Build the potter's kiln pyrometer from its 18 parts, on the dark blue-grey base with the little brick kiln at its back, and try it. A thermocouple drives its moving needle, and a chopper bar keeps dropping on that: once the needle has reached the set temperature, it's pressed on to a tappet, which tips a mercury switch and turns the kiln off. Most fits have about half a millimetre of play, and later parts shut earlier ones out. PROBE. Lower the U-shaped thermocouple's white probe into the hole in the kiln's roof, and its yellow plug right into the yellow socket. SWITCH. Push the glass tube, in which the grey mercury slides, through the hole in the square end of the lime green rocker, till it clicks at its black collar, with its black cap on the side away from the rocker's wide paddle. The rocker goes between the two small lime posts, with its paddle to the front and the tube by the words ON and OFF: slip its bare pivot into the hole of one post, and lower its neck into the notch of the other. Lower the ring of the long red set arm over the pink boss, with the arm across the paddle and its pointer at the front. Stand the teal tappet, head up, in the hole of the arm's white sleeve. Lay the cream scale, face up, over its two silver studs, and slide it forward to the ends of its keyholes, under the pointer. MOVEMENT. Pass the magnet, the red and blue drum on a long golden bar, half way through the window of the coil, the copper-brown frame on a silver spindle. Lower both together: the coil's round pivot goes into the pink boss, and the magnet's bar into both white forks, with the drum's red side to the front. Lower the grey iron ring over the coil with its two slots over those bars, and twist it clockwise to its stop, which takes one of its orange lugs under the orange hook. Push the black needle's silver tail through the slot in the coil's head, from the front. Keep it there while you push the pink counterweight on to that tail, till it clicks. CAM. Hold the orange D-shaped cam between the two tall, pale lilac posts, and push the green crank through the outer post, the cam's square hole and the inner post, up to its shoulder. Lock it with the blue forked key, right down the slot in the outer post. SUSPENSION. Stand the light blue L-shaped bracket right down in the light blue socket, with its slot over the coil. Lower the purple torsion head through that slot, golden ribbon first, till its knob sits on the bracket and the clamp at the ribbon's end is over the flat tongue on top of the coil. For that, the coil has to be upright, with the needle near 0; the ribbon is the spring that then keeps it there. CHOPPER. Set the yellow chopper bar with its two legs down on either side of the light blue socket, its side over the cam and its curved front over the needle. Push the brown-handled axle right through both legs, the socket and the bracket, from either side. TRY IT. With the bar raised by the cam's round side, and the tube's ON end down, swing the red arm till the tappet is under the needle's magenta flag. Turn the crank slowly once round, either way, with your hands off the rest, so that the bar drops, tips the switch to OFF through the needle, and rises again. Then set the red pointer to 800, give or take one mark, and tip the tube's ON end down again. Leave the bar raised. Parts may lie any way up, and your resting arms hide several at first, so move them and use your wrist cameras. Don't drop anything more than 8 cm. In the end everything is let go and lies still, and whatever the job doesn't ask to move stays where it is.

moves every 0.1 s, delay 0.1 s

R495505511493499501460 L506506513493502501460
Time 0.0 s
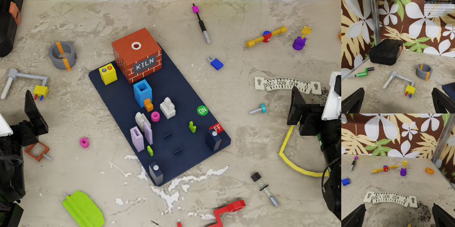C563 R582650344505521598600491497095 L421645333475509597597495525095

R490511521486498502460 L512512525486505501460
R490509524485498503460 L513512527486505501460
R486511523481497504467 L517517528481507501468
R484519519474497504477 L520525527475508501477
R480519516470497504492 L522525528470509501493
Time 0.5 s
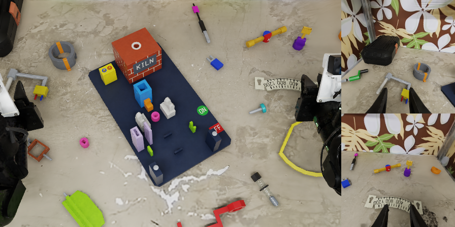C563 R580650351503532595600492500029 L424646342479519596598499522027

R479516512468497504500 L523524524468510501500
R480515499466497504500 L521525512466510501500
R481515489464498503500 L520527503464509500500
R482510478463498502500 L518523492463509500500
R483505470463499502500 L516518485463508499500
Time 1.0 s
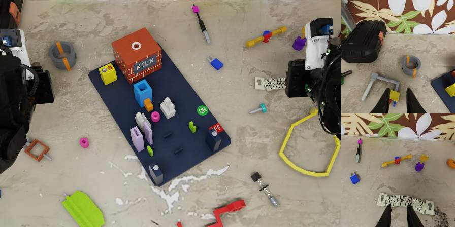C563 R572648358498560580600495506025 L432646353489547587599504510024

R485498461464499501500 L515511477464507499500
R486493455464499500500 L514506471465507499500
R488489450466499500500 L512502465466506498500
R491487448467500499500 L509500461468505498500
R494492451472500499500 L507502463472503499500
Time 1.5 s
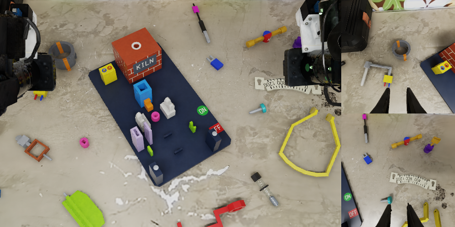C563 R567640350497581558600497509025 L437642351497572570600503501024

R496487446472500498500 L506496457471503499500
R496481440471500497500 L507490451470503498500
R497478450476500498500 L505484450472503498500
R498482461483500498500 L504485451475502498500
R501492470486500498500 L502492455477502499500
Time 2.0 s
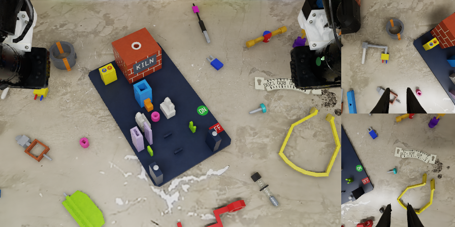C563 R565629335498594535599498511025 L439633339503589546600499496024

R500496477489500499500 L502496460480501499500
R499494484493500499500 L501498467483501500500
R499495489495500500500 L501496474487501500500
R498497491496500500500 L501494480491500500500
R499497493497500500500 L501493485493500500500
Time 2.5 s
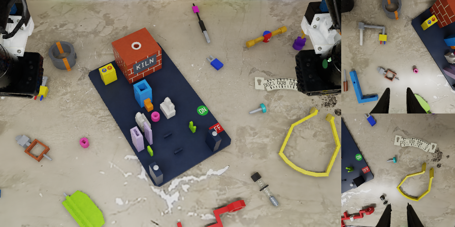C563 R565627330500596527599497512025 L440630330504595531600498495024

R498498495 L501493487494500500500
R498497495 L501492488495500500500
R498497496 L501492488495500500500
R498498496 L501494489495500500500
R499499497 L501496491496500500500
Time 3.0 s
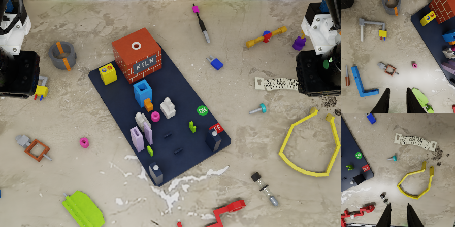C563 R565626329500597526599497512025 L440626327504596528600497494024

R499501498 L501499492496500500500
L501500493496500500500
L501500494496500500500
L501500494497500500500
L501500495
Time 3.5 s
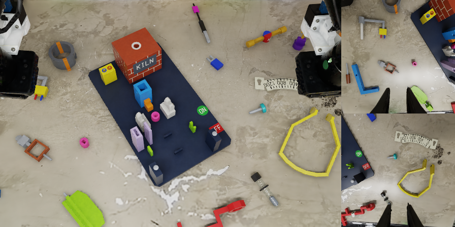C563 R565627328500597524599497512025 L440626326504596527600497494024

L501500496
L500500498
hold
hold
hold
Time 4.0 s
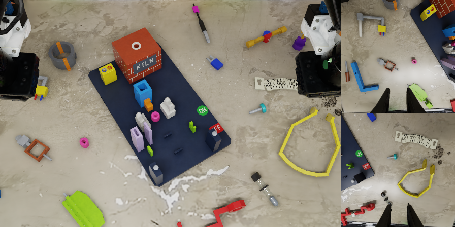C563 R565627328500597524599497512025 L440626325504597524600497494024

R496502503503494502500 L501507513500494500511
R491504504505488503500 L502516526500487500511
R491505505505486503500 L502518529500486500506
R490505503506484503500 L502523533501483501500
R489502503509482504500 L501523534503480502500
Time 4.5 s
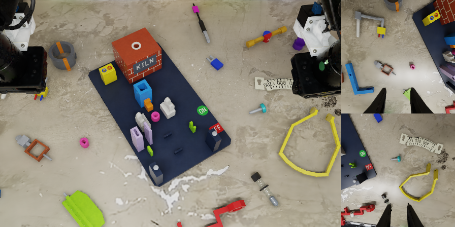C563 R563628329496597525598499519025 L441631330503598522600496504034

R490501502509482504500 L501519534504481502500
R489500503511481504500 L500524535504479502500
R488499505512480504500 L499526536504477502500
R490500504511482504500 L498522531504480503500
R489500504512481504500 L496523530503478503500
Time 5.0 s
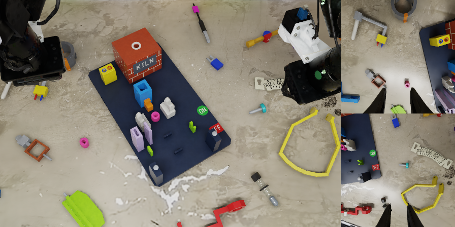C563 R559630331485594531592502539025 L443641341498598522596496527034

R487499505514479504500 L494523529503475503500
R486499504515476504500 L489523529502472503500
R485498504517475504500 L485525526501471504500
R485497504518475503500 L482522521500471504500
R486497504519475503500 L480518518500471505500
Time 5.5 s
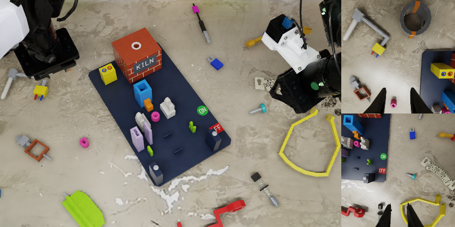C563 R554632332473589536581500559025 L444650351492598520586497550034

R486495504520475503500 L476514516501471505500
R487495503521475503500 L472512513500471506500
R487494502521476503500 L470510509499471506500
R487494501522476502500 L469509507499471506500
R487493501523476502500 L468509504498471506500
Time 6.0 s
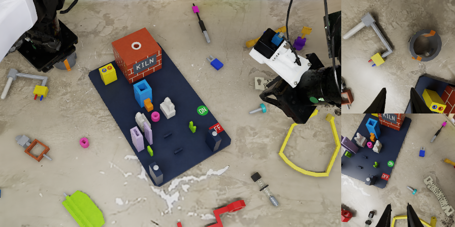C563 R548633332458580542559489580025 L439654360484597519563496578034

R487493500523477502500 L467508502498471506500
R488492499524477501500 L466509502498471506500
R488492498524478501500 L465510501498471506500
R488491497524478501500 L465513501499472507500
R489492496525478501500 L465515501499473507500
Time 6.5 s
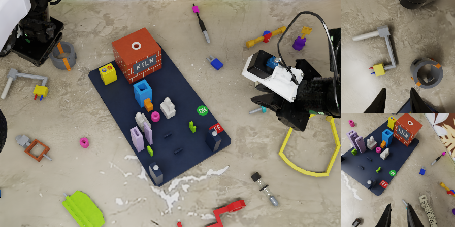C563 R543633332445570546537471588025 L432656365477596514534494594034

R489492495525479500500 L471522498498480506500
R490492493526479500500 L476528497497487505500
R490491492526480500500 L482523494496493504500
R490491492526480500500 L486519494496496504500
R491491491526480500500 L487514495496498504500
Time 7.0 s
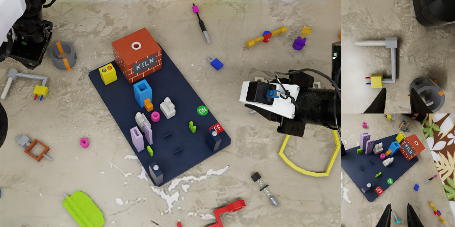C563 R539632330434558547516449585025 L426661366473596511515493599034

R492492490527481500500 L488512494496498504500
R492492488527481500500 L488512493496498504500
R492492487527482499500 L488512493495498504500
R493491487527483499500 L489510494496499504500
R494493488525485499500 L492507496497499503500
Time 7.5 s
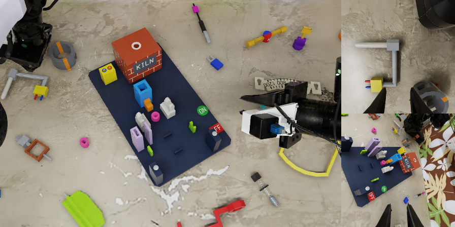C563 R535631326424546546499429570025 L425663366472596509514495599034

R496494489521487500500 L496502497
R497495490520488500500 L499500498
R497496489519489500500
R497497488519489500500
R498496490515492500500
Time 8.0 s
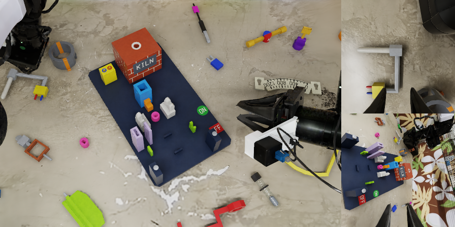C563 R533630322417537543490415552025 L423664365470595508513496599034

R499496493511494500500
R501497495508497500500
R501499496505498500500
R502500496504499501500
R502501496503499501500
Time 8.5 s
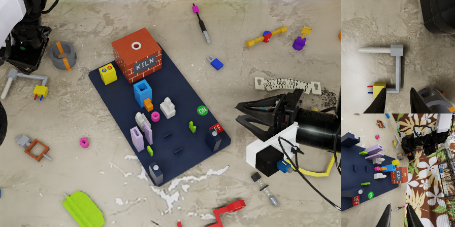C563 R532628321415533542487411544025 L423664365470595507513497599034

R502501497
R501499498
hold
hold
hold
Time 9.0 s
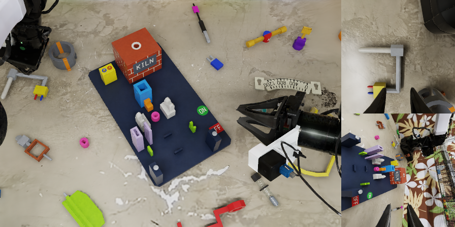C563 R533628320415531542487410541025 L423664365469595507513497599034

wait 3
L498504505503502498500
L496509510506504496500
L494514511506503496500
L493508513507502496500
L495501515508502497500
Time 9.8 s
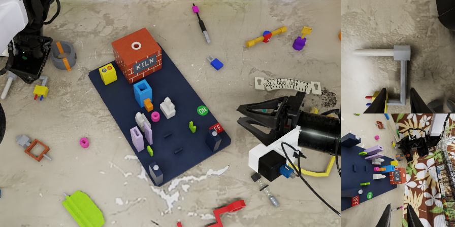C563 R533628320415531542487410541025 L422672363471596504514500599034

L497501513506502498500
L499498510505502498500
L499498509504502498500
L498501505503501498500
L497503503
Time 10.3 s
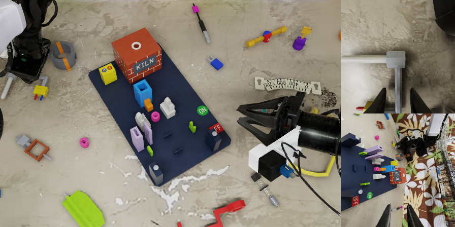C563 R533628320415531542487410541025 L421674365471595507515497599034

L496503503501501498500
L497499505502501498500
L495498505503500499500
L494498505503498500500
L494498505503498500500
L494498505503499500500
L494498505503499500500
L494498505503499500500
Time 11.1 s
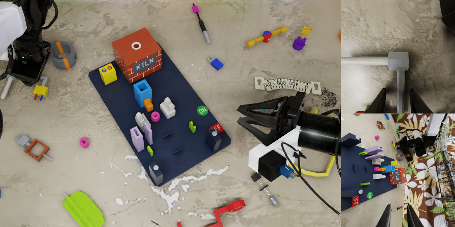C563 R533628320415531542487410541025 L420676364471596507515498599034

L494498504
L496498503
L498498502
L499498502
L499498501
L499498501501500500465
